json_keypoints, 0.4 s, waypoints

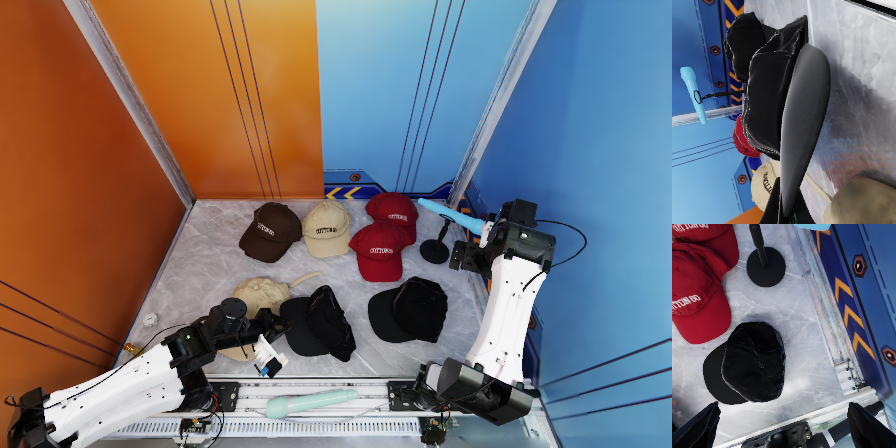R 228 -410 298, 38 -14 -91, -34 -94 0, 90. L 143 63 149, 34 -79 -51, -23 46 -86, 5. Camera -134 -64 891, 65 0 -76, 0 -100 0
{"right": {"points": [182.4, -392.7, 408.0, 247.4, -357.7, 298.4, 209.5, -461.4, 298.4]}, "left": {"points": [102.6, 158.1, 210.4, 140.4, 69.1, 138.2, 146.0, 57.6, 159.6]}}

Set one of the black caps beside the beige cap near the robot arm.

{"right": {"points": [182.3, -392.8, 407.9, 247.2, -357.7, 298.4, 209.5, -461.4, 298.4]}, "left": {"points": [105.6, 145.8, 170.6, 140.7, 52.0, 103.8, 144.9, 43.2, 121.2]}}
